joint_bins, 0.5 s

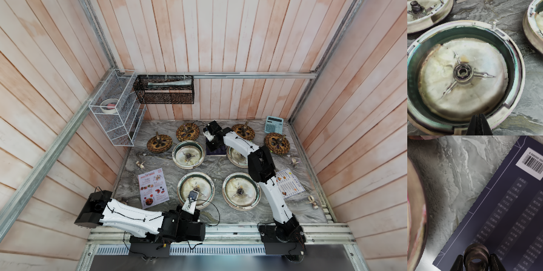R joints 34 140 122 -48 -1 0, 477 9 44, 33 23 -92, 56 -83 -1, 23. L joints -96 61 29 -42 -51 -66, 109 109 96, 74 -27 -61, -37 -93 -5, 0. Camera -138 49 907, 64 1 -77, 0 -100 -2

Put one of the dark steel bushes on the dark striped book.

128 129 118 139 128 128 0 132 130 129 141 130 147 0
